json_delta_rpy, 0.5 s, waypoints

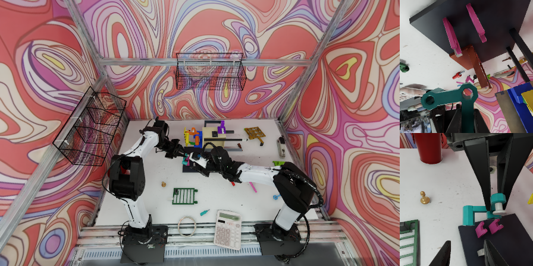R 295 82 135, 34 83 -45, 94 -30 16, 35. L 345 131 147, -1 -71 -70, 89 -32 32, 11. Camera -123 65 890, 64 -2 -77, -2 -100 1

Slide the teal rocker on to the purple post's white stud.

{"right": {"position": {"x": -0.3, "y": -0.1, "z": -0.2}, "grip": 0.39}, "left": {"position": {"x": -3.0, "y": -2.4, "z": 7.2}, "rotation": {"roll": -0.7, "pitch": -0.1, "yaw": 0.0}, "grip": 0.00}}
